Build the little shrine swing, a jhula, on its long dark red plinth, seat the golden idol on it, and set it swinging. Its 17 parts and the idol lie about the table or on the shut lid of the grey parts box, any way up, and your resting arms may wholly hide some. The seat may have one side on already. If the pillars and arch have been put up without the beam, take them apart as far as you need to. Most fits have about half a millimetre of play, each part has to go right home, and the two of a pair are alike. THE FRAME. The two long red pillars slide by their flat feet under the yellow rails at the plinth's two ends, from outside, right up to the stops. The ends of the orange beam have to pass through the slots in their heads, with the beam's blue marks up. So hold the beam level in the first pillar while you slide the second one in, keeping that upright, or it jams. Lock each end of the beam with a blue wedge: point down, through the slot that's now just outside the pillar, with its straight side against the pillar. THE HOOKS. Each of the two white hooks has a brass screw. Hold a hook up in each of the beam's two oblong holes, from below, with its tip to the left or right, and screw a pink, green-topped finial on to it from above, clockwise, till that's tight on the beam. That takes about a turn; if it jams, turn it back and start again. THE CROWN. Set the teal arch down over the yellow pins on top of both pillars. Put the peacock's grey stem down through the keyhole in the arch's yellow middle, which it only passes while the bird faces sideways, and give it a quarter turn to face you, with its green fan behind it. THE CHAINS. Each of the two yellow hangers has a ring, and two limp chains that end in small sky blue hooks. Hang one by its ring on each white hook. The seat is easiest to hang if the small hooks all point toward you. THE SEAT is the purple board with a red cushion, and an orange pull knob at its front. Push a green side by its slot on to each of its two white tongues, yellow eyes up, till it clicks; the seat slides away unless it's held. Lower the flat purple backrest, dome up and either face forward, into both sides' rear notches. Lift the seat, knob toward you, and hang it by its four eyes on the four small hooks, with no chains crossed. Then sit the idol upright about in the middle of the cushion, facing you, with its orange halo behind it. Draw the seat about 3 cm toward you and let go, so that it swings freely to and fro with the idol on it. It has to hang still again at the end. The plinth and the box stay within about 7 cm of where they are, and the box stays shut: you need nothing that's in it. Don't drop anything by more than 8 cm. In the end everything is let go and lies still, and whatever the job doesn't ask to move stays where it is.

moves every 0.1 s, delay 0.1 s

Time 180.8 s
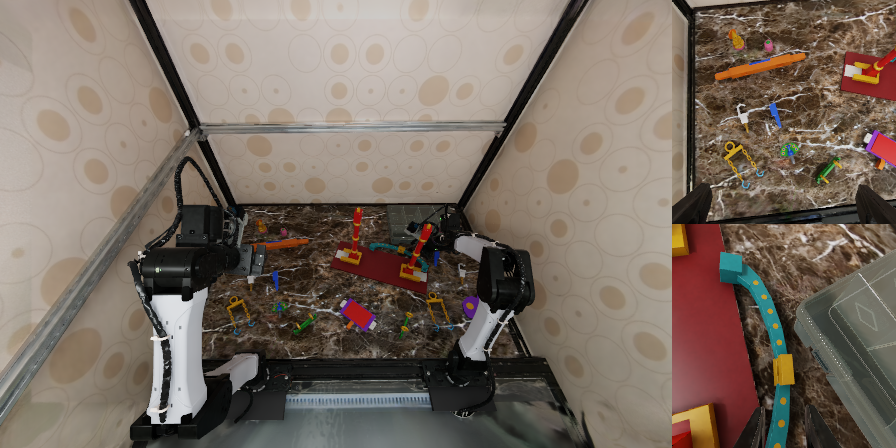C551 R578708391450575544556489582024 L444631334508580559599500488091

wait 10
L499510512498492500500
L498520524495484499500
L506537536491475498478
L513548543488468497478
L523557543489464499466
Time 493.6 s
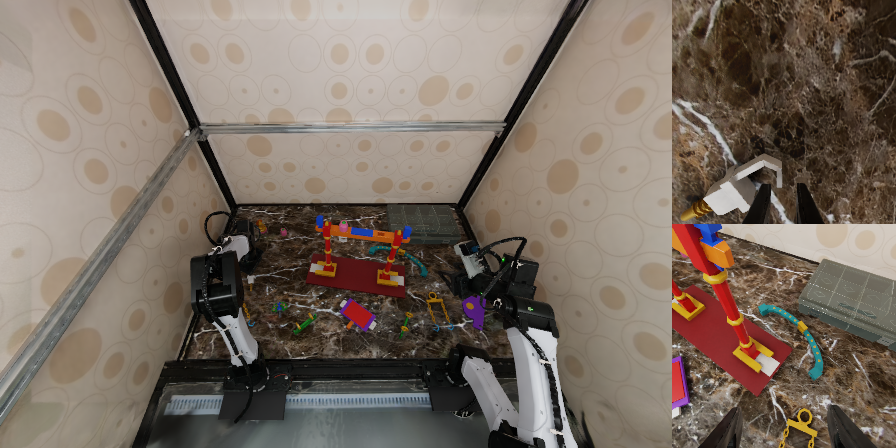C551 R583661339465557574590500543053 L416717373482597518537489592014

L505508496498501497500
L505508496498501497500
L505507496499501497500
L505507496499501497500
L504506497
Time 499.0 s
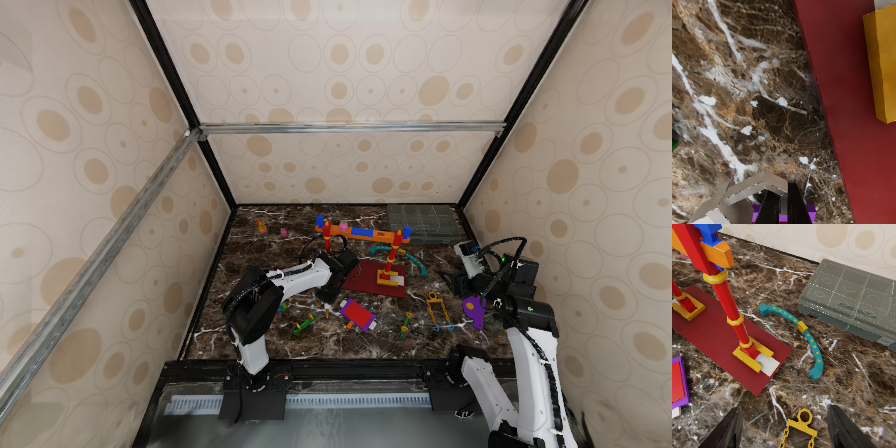C551 R583661339465557574590500543053 L497715343498599516550487585004

L505510500
L502508497
L501505496
L500503496499501501497
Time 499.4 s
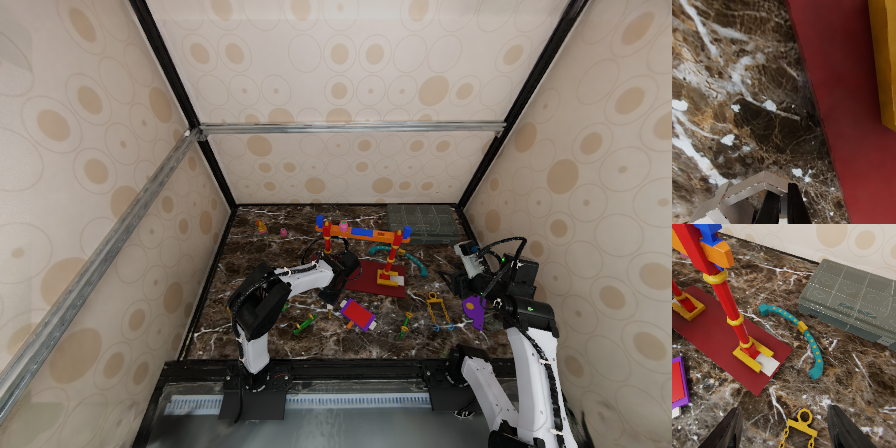C551 R583661339465557574590500543053 L497718344500599517550486585004

L500501496
L500501496
L500501496
L501500496
L500501496
L500500496
L500500497
L500500497
L499500498
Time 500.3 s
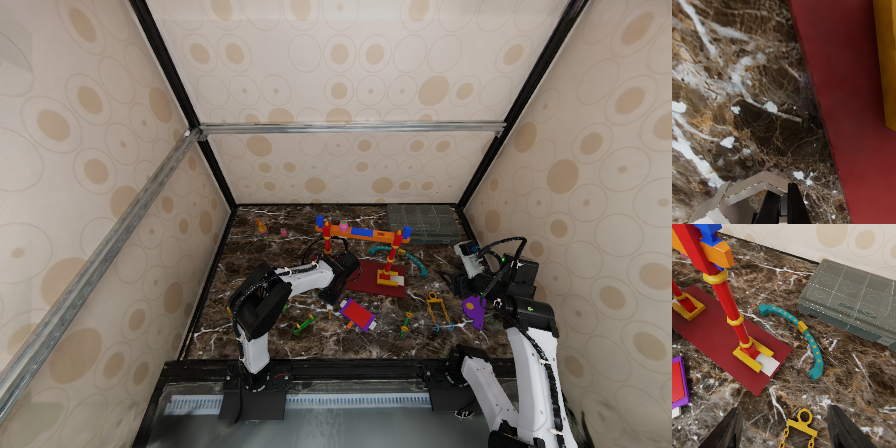C551 R583661339465557574590500543053 L497718344499599516550486585004

hold
hold
hold
hold
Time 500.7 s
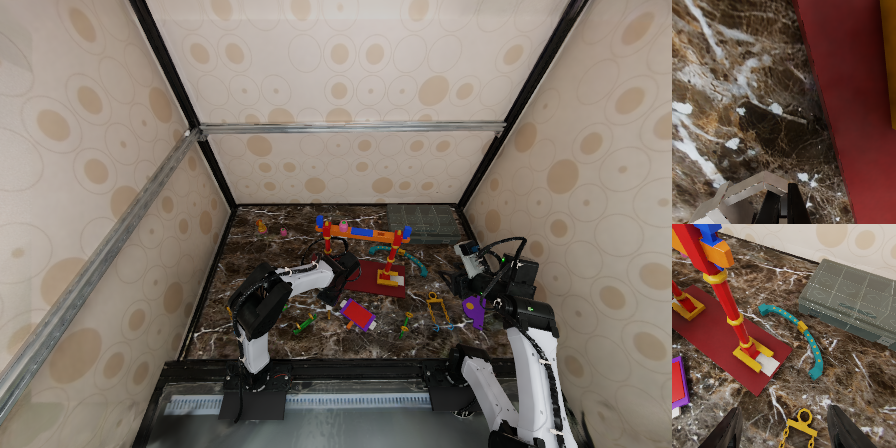C551 R583661339465557574590500543053 L497718343498599515551488585004

L502499500
L502499501
L502499501
L502499501
L502499501
L502499501
L501499501
L501498501
L501498501
L501499501
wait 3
L500499503503498503497
L501497506506497505497
L501497508508496507497
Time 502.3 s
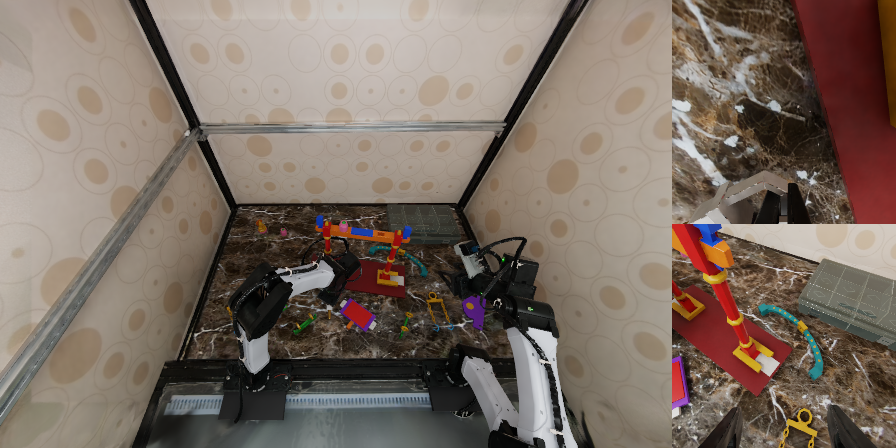C551 R583661339465557574590500543053 L498718344498599517551487585003

L499501508509495509497
L496505506509495511497
L494507503507495510497
L492507502505496508497
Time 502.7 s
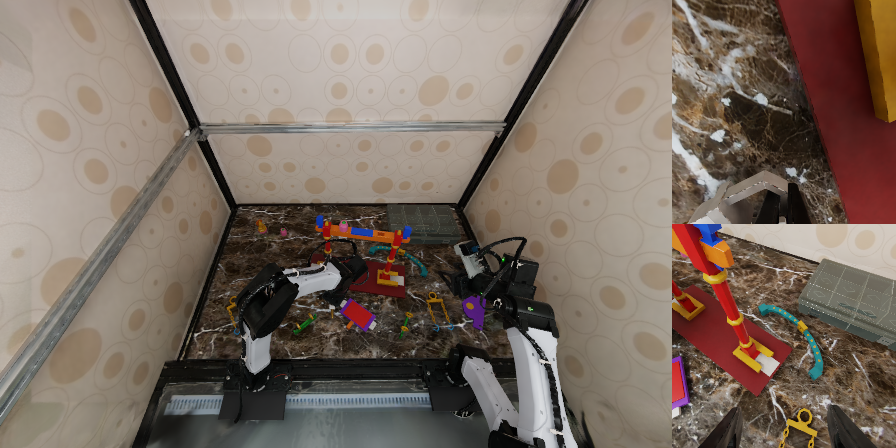C551 R583661339465557574590500543053 L500719344491597523551485584003

L491506502503496505497
L491507501502497504497
L492507500502498504497
L492509500502498503497
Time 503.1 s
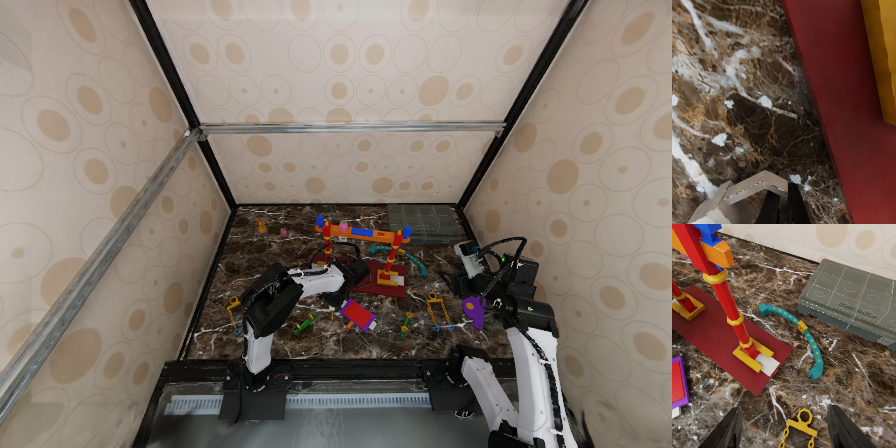C551 R583661339465557574590500543053 L499720344488596524551485585003

L493511500501498503497
L492513499500498503497
L491514498499498503497
L490511498499499503497
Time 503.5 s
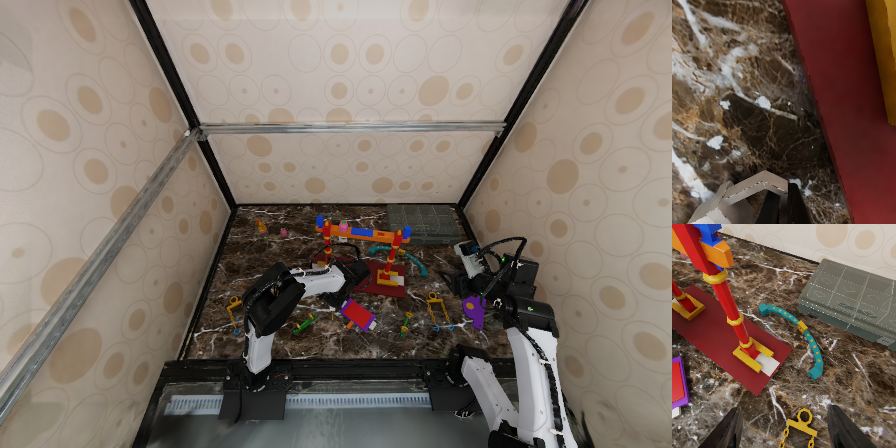C551 R583661339465557574590500543053 L500722344488596524551486585003

L490509497
L490508497
L490507497
L490507497
L490507497
L500500500500500500497
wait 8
L500500500500500500514
L500500500500500500512
L503491501501500499509
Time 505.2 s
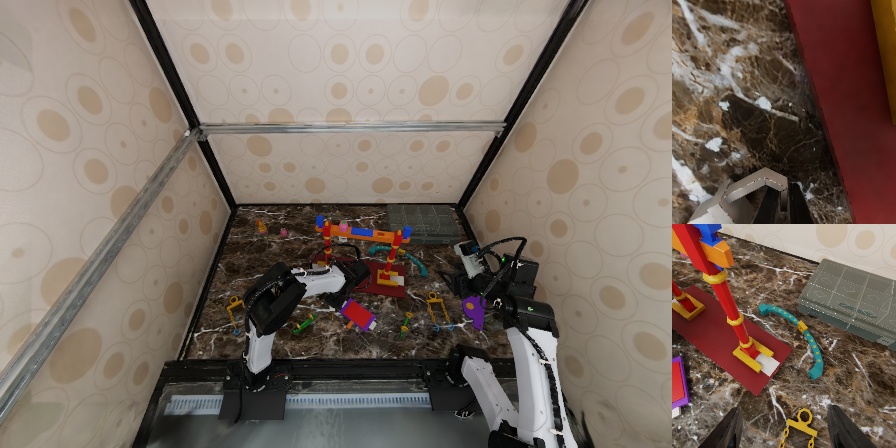C551 R583661339465557574590500543053 L500722344488596523551486585015

L506482501502499497500
L503477500503499499500
L500473499503499500500
L500464496503499501500
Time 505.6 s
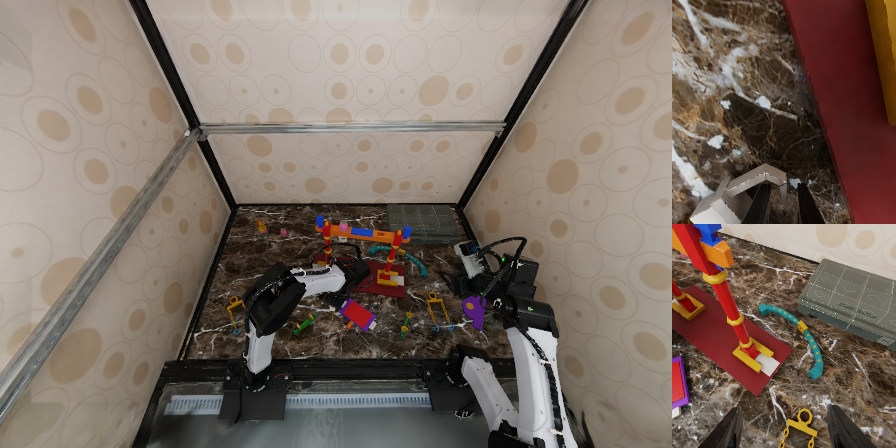C551 R583661339465557574590500543053 L500720344487596523551486585015

L500456494503499501500
L495449505508500500500
L488446514512501499500
L475454524515501501528
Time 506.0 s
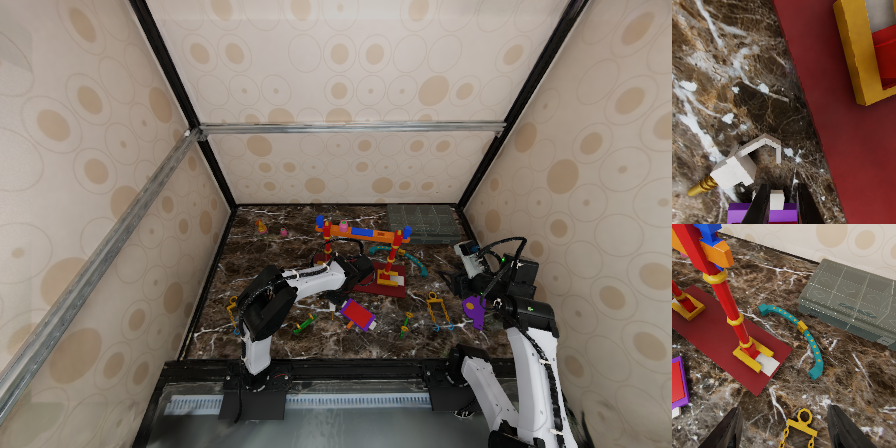C551 R583661339465557574590500543053 L500707344489595529552481584022

L469463530517501502528
L462471535518500503514
L471482525514501503500
L472481523514501503529
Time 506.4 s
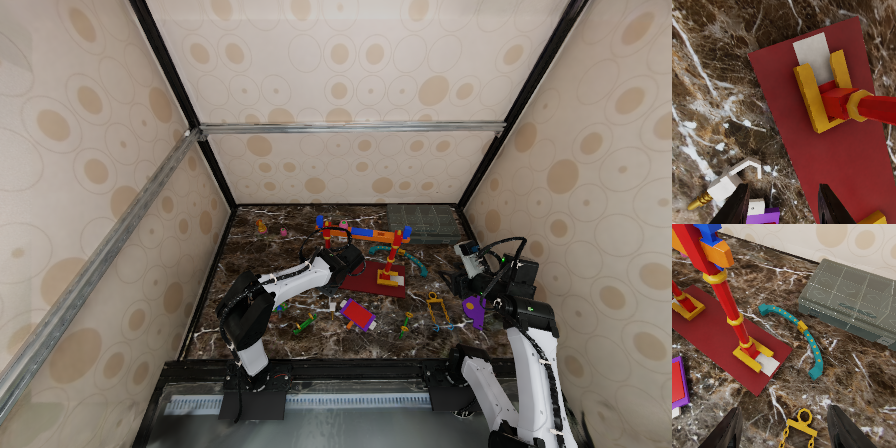C551 R583661339465557574590500543053 L491700351488591539551472581042

L472477523515501503529
L464472525516499504514
L470474522514499504500
L469476520513499505500
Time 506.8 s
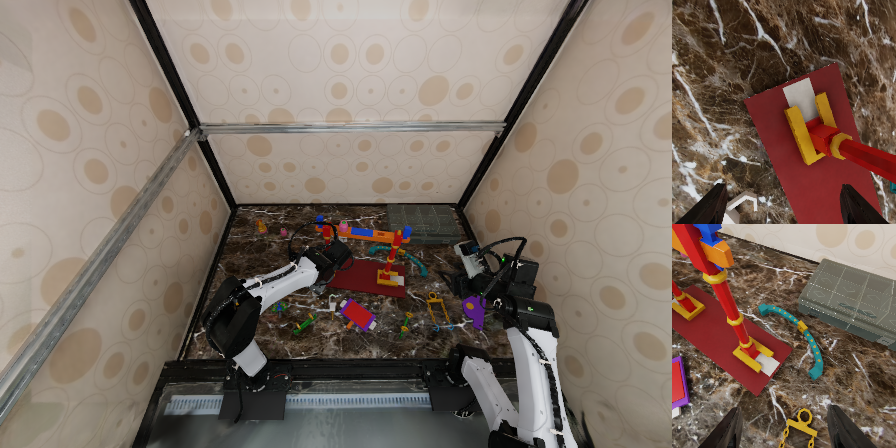C551 R583661339465557574590500543053 L483695357486587548551465579071

L465480519512499506500
L462481517511498507500
L458481519510497508500
L458483519509497509500
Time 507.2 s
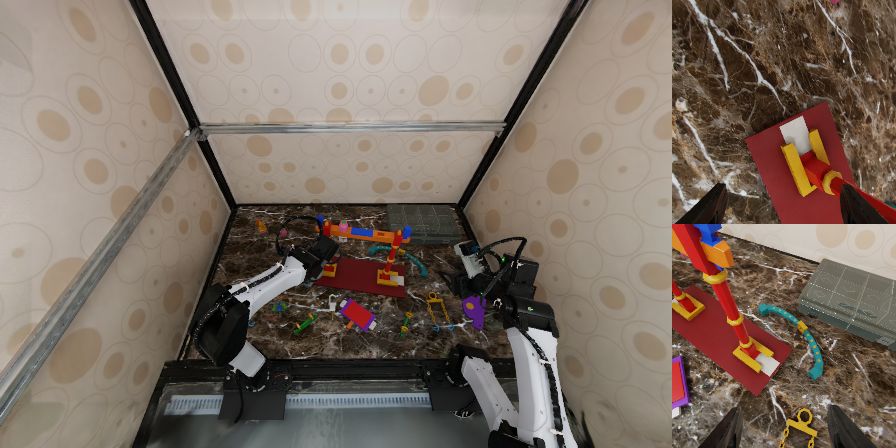C551 R583661339465557574590500543053 L473692361481583552551463577071

L466488516507497508500
L464489514506497510500
L462489514506497510500
L467489512505497509500
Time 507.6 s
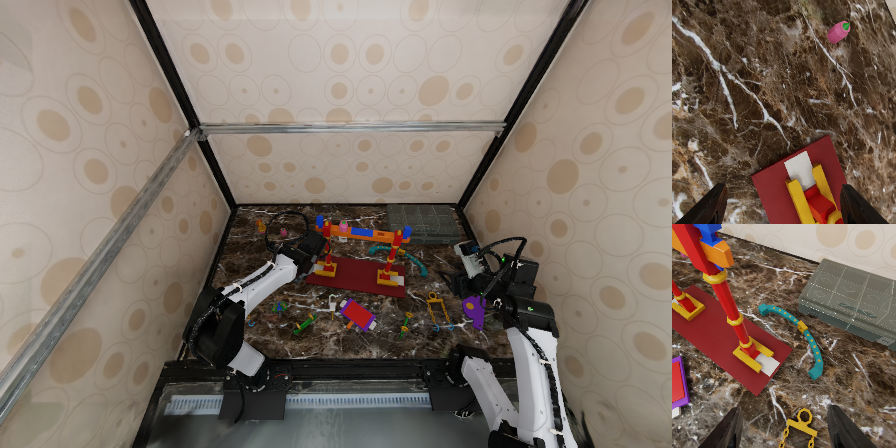C551 R583661339465557574590500543053 L462692364472580553551466579071

L463488511505496510500
L461486512505496510500
L467487510505497509500
L464492511504497510500
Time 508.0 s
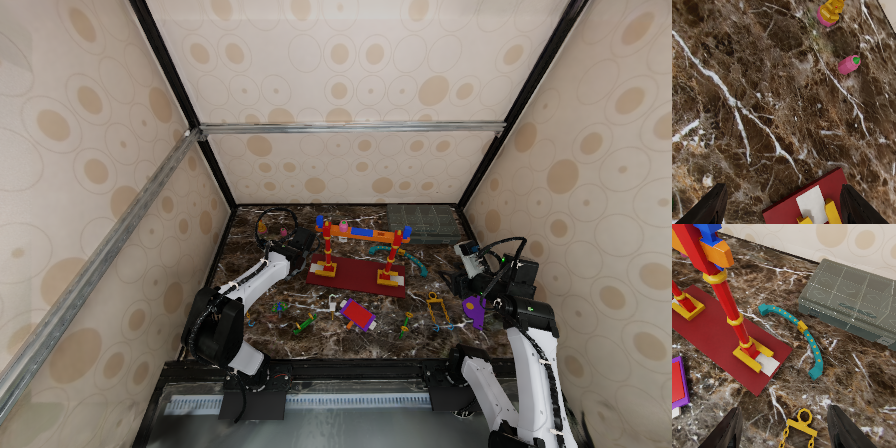C551 R583661339465557574590500543053 L451691367464578551550470581071

L463496512503497512500
L468491526507498512500
L477486538510501512500
L489485536510503510500
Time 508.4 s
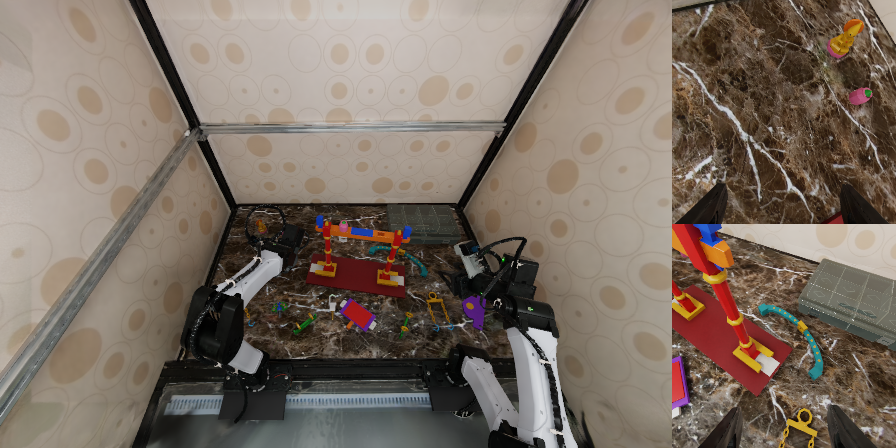C551 R583661339465557574590500543053 L443692371457575551551474582071

L497486543511505510500
L501486550512506511500
L500487543511504509500
L500490544511504510500
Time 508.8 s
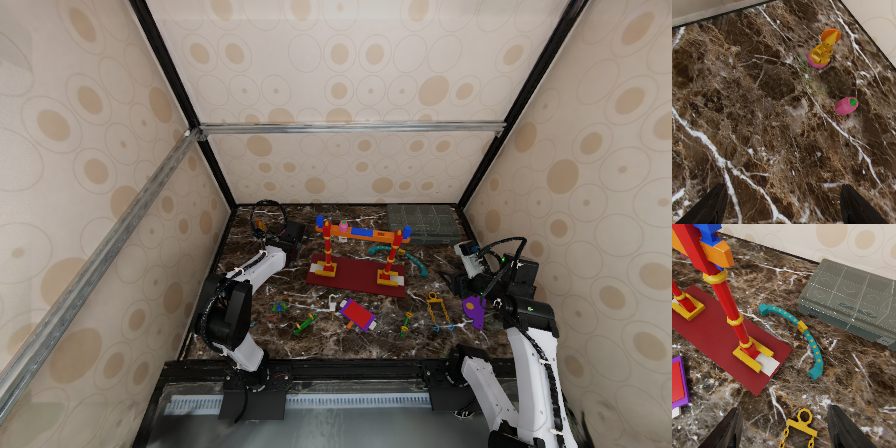C551 R583661339465557574590500543053 L444695382455569556560477577071

L500490546512505511500
L499487540512503509500
L499491542511504511500
L499492545512504513500
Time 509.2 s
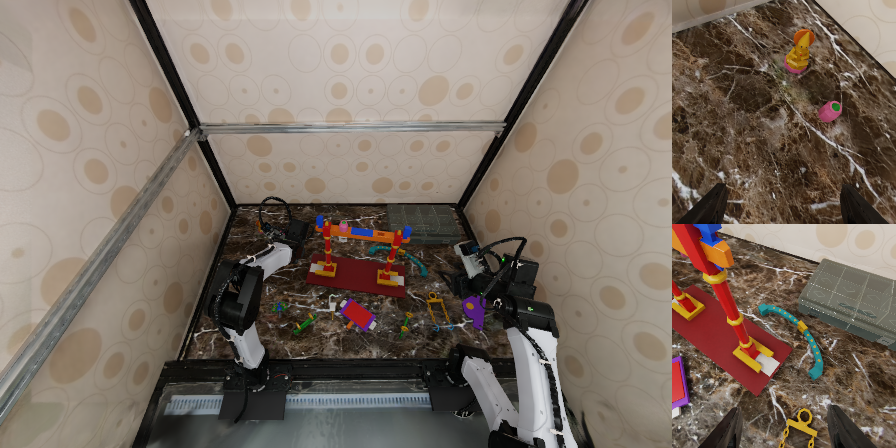C551 R583661339465557574590500543053 L445699391453564561567481572071

L500496553513504515500
L500499554513505516500
L500500552513504517500
L499497549514504517500
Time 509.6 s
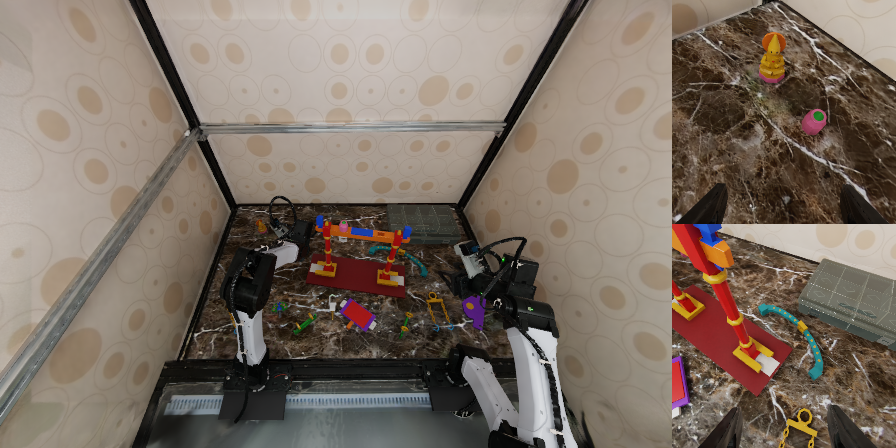C551 R583661339465557574590500543053 L447706402450557565574489566071

L498491541514502514500
L497492531512502511500
L497491525510501509500
L497493522509500508500
